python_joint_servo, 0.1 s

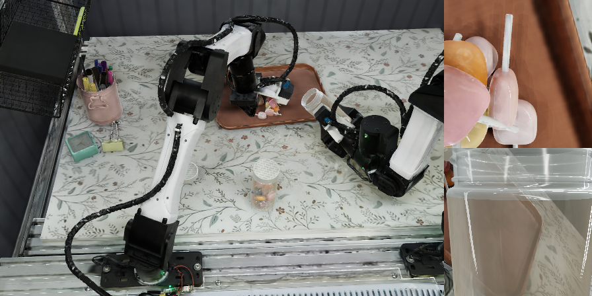R joints 38 109 18 80 21 -40, 344 -113 73, 95 27 -18, 32 -66 68, 53. L joints -25 140 119 -67 13 80, 423 73 17, -5 -20 -98, -97 25 0, 1. Camera -399 182 861, 64 -3 -77, -4 -100 0
right.servo_j([0.658, 1.905, 0.318, 1.392, 0.370, -0.698])
right.gripper.move(0.053)
left.servo_j([-0.428, 2.440, 2.085, -1.176, 0.227, 1.394])
left.gripper.move(0.001)

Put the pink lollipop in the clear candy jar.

right.gripper.move(0.013)
left.servo_j([-0.432, 2.450, 2.093, -1.196, 0.220, 1.392])
left.gripper.move(0.000)
